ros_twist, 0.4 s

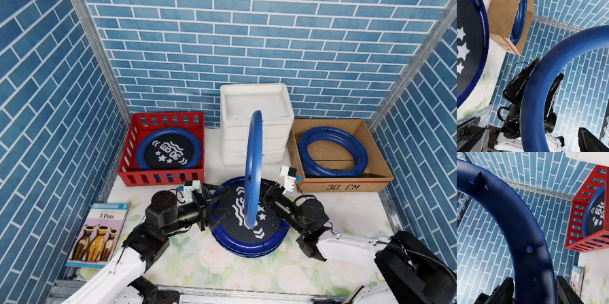R 306 4 260, 60 78 16, 26 0 -96, 37. L 235 82 260, 48 -87 -14, 29 0 96, 79. Camera -76 72 885, 62 1 -79, 5 -100 3

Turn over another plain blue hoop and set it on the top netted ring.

right_twist: {linear: {x: 0.002, y: 0.000, z: 0.001}, angular: {x: 0.01, y: 0.00, z: 0.00}}
right_gripper: {position: 0.024}
left_twist: {linear: {x: 0.000, y: 0.000, z: 0.000}, angular: {x: 0.01, y: -0.01, z: 0.00}}
left_gripper: {position: 0.080}
